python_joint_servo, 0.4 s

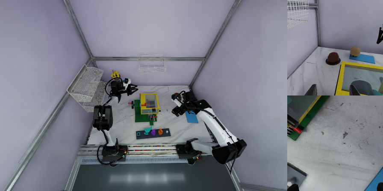R joints 16 69 71 -64 -5 -21, 265 -207 221, 42 21 -88, 61 -79 10, 87. L joints -1 105 73 31 75 0, 441 131 293, 23 -97 0, -97 -23 3, 37. Camera -126 80 892, 62 -2 -78, -2 -100 1
right.servo_j([0.287, 1.198, 1.232, -1.112, -0.082, -0.367])
right.gripper.move(0.087)
left.servo_j([-0.026, 1.840, 1.272, 0.547, 1.316, -0.005])
left.gripper.move(0.037)

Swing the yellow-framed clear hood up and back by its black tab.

right.servo_j([0.657, 1.102, 1.161, -0.938, 0.206, 0.117])
right.gripper.move(0.078)
left.gripper.move(0.038)
